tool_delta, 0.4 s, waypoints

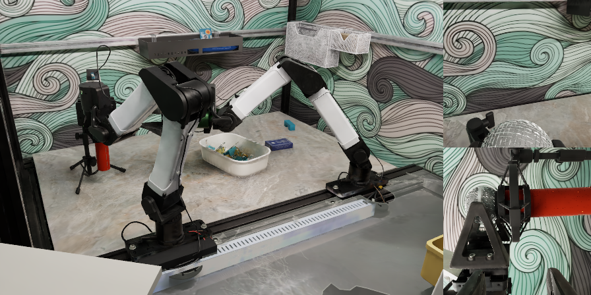R -226 378 1094, -100 1 3, 1 100 0, 39. L -350 335 1088, -26 0 97, 97 1 26, 48. Camera 603, 0 39 92, 100 0 0

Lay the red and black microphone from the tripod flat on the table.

R497500502500499500499 L498510496496500498483
